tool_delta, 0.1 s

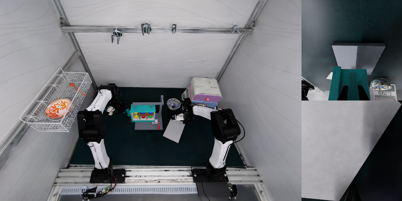R 278 852 507, 0 98 21, -2 -21 98, 0. L -167 721 487, 42 91 -1, -1 2 100, 10. Camera 865, 1 76 64, 100 -1 0

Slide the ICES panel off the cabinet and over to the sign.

R502484498505502501500 L500500500500500500490
